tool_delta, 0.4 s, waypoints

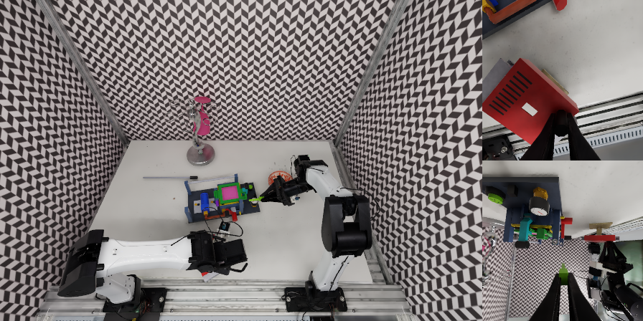R 80 727 415, -87 49 -7, 11 6 -99, 11. L -79 791 211, 6 97 25, 97 1 -25, 16. Camera 880, -1 77 63, 100 1 0

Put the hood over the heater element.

R500500500500500500489 L497508514499499502484
